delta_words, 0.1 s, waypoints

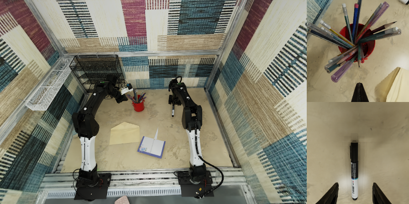R 152 836 647, 4 98 19, 99 -1 -17, 51. L -219 731 616, 44 86 27, 49 2 -87, 0. Camera 906, -2 78 63, 100 2 0

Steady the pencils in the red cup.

R left 4 near 7 tipnear 2 ccw 1 close 1 L right 6 up 2 near 5 tipnear 1 cw 1 tipright 1
